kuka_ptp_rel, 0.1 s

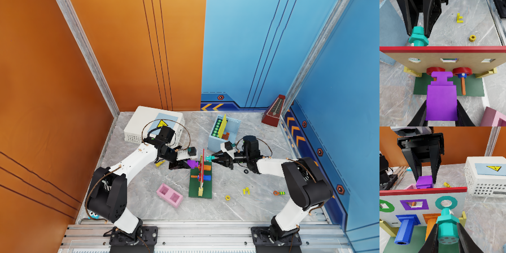R joints 16 99 42 25 -66 -28, 307 -56 141, 8 97 -21, 100 -8 -2, 26. L joints -23 91 66 -44 40 64, 273 72 148, 0 -70 -72, -100 5 -5, 34. Camera -127 61 900, 64 0 -77, 0 -100 0

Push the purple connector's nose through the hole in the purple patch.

R: GRIP(0.0)
L: PTP_REL {A1 0.06, A2 -0.02, A3 0.01, A4 -0.07, A5 0.11, A6 0.24}
L: GRIP(0.0)
